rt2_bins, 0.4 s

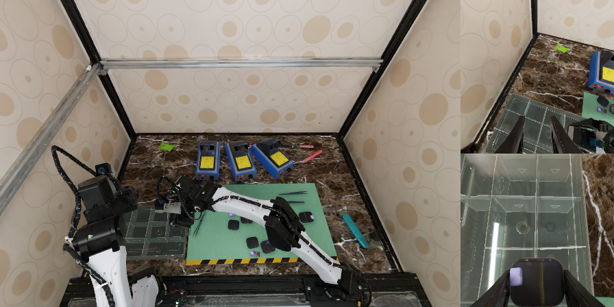R 237 258 75, -3 60 -80, 100 4 -1, 56. L 228 385 290, 75 26 -61, 33 -94 0, 27. Camera -118 64 898, 63 -2 -77, -2 -100 1

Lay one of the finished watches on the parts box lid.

0 128 128 128 128 128 128 213 128 128 128 128 128 128 182
